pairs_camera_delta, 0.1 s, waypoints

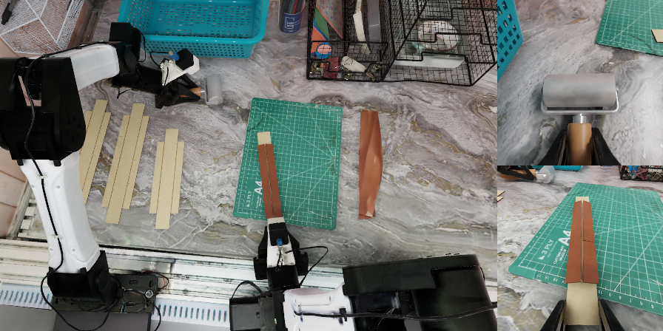R 56 137 704, -6 -68 73, 99 -11 -2, 29. L -134 -178 829, 80 12 58, 13 92 -38, 23. Camera 721, -4 -36 -93

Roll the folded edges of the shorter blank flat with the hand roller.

R: rotation rx=-0.6 ry=+0.6 rz=-0.1 grip=-29 | L: position x=-5 y=-11 z=-25 rotation rx=-6.2 ry=-5.4 rz=-2.8 grip=-23
